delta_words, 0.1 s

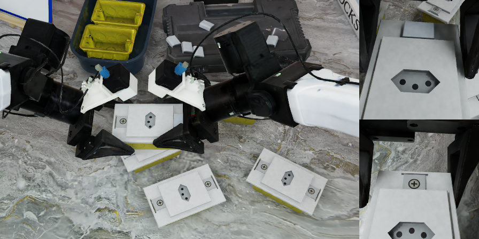R -26 600 378, -86 51 -1, 0 2 100, 77. L -84 613 374, 82 58 -2, 2 -7 -100, 86. Camera 746, 1 84 54, 100 -1 0

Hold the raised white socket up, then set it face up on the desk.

R right 0 tipaway 0 close 41 L right 13 up 10 away 2 tipaway 4 cw 1 tipright 3 open 1
